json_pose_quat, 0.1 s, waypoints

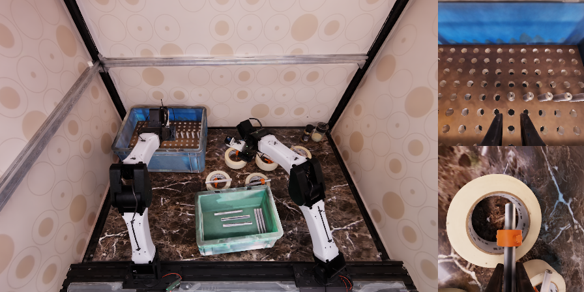R 499 -63 73, 39 8 -92, 83 -47 31, 11. L 569 304 159, 72 -1 -70, -1 -100 0, 22. Camera -126 66 886, 64 0 -77, -1 -100 0
{"right": {"position": [0.499, -0.063, 0.073], "rotation": [0.070, 0.836, 0.510, 0.192], "gripper": 0.011}, "left": {"position": [0.569, 0.304, 0.159], "rotation": [0.004, 0.921, -0.006, 0.389], "gripper": 0.022}}

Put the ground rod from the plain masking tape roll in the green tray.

{"right": {"position": [0.480, -0.081, 0.076], "rotation": [0.105, 0.836, 0.527, 0.109], "gripper": 0.000}, "left": {"position": [0.569, 0.303, 0.159], "rotation": [0.004, 0.920, -0.008, 0.391], "gripper": 0.020}}
